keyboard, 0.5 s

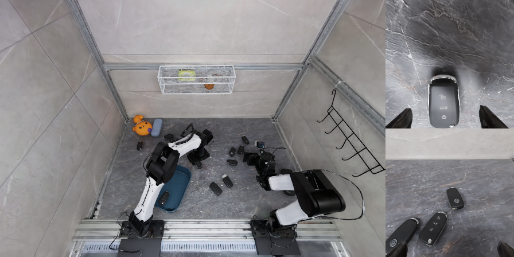R 352 788 496, 1 36 93, 100 -1 -1, 91. L 35 855 466, 2 100 1, 85 -2 53, 67. Camera 887, 0 76 65, 100 0 0

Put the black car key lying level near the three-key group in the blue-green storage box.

-
